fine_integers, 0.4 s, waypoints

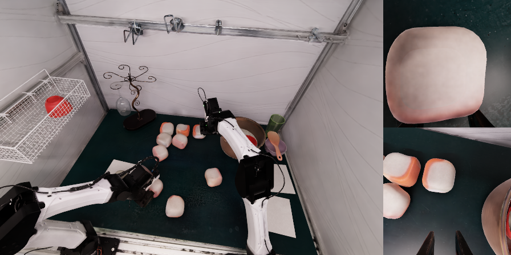R 521 -101 156, 53 12 -84, 22 -98 -1, 24. L 210 147 24, 32 -18 -93, -50 -86 0, 51. Camera -91 -58 804, 69 4 -72, 10 -99 4
52058,-10084,15620,-29318,-3200,-8620,2449,20987,14669,2378,28911,-7818,5502,5108

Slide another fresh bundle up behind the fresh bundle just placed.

52948,-14596,16354,-28558,-4081,-8370,2434,25989,11019,3550,28932,-6445,6598,4966
